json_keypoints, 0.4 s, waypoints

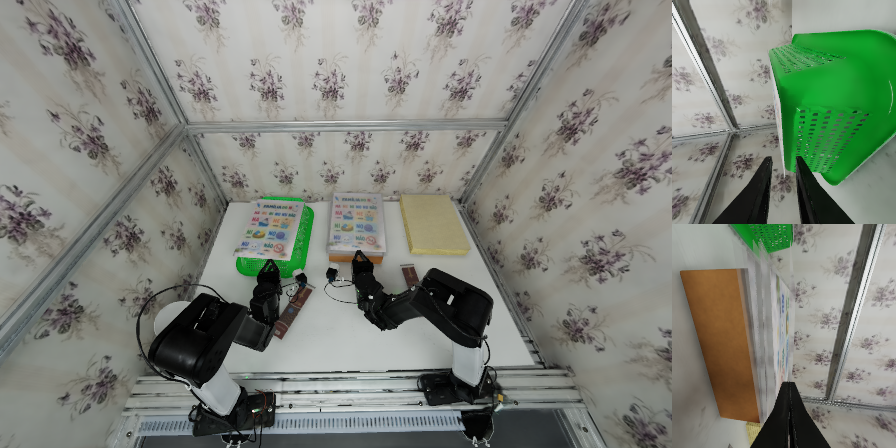R 392 -78 110, 100 -4 -9, 9 1 100, 2. L 383 222 103, 99 8 -15, -15 5 -99, 23. Camera -40 43 786, 65 -6 -76, -10 -99 0
{"right": {"points": [272.4, -74.2, 121.4, 390.8, -78.5, 99.4, 392.8, -78.3, 121.2]}, "left": {"points": [264.3, 212.6, 120.6, 379.3, 222.7, 81.6, 385.9, 220.8, 124.1]}}

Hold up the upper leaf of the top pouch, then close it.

{"right": {"points": [273.1, -73.5, 122.4, 391.6, -77.7, 101.7, 393.4, -77.7, 121.6]}, "left": {"points": [265.2, 212.5, 121.7, 380.5, 222.1, 83.2, 386.8, 220.2, 126.5]}}
